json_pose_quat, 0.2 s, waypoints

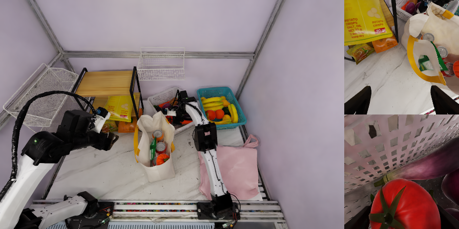R 532 -80 37, 13 50 -86, 98 8 20, 84. L 235 192 319, 61 -25 -75, -39 -92 -1, 79. Camera -108 -78 883, 63 0 -78, 0 -100 1
{"right": {"position": [0.532, -0.080, 0.037], "rotation": [0.119, -0.636, -0.724, -0.240], "gripper": 0.084}, "left": {"position": [0.235, 0.192, 0.319], "rotation": [0.066, 0.918, -0.187, 0.344], "gripper": 0.079}}

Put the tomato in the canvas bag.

{"right": {"position": [0.534, -0.079, 0.039], "rotation": [0.115, -0.635, -0.725, -0.242], "gripper": 0.085}, "left": {"gripper": 0.080}}
